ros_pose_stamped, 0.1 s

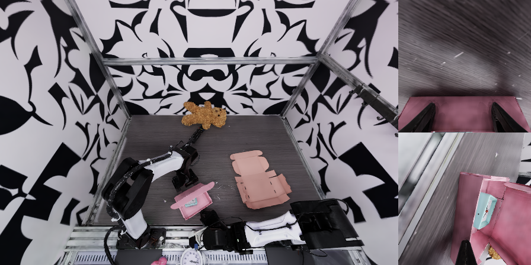R 90 45 42, 61 51 -61, 46 40 79, 0. L 207 117 31, -23 -13 -96, 49 -87 0, 69. Camera -48 65 802, 62 -1 -78, -1 -100 0
right_pose: {position: {x: 0.0901, y: 0.0451, z: 0.0421}, orientation: {x: 0.375, y: 0.815, z: 0.400, w: 0.190}}
right_gripper: {position: 0.0000}
left_pose: {position: {x: 0.2069, y: 0.1171, z: 0.0312}, orientation: {x: 0.958, y: 0.253, z: -0.128, w: 0.034}}
left_gripper: {position: 0.0688}

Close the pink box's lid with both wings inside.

right_pose: {position: {x: 0.0977, y: 0.0515, z: 0.0390}, orientation: {x: 0.373, y: 0.815, z: 0.398, w: 0.195}}
left_pose: {position: {x: 0.2068, y: 0.1170, z: 0.0312}, orientation: {x: 0.958, y: 0.253, z: -0.128, w: 0.034}}
left_gripper: {position: 0.0702}
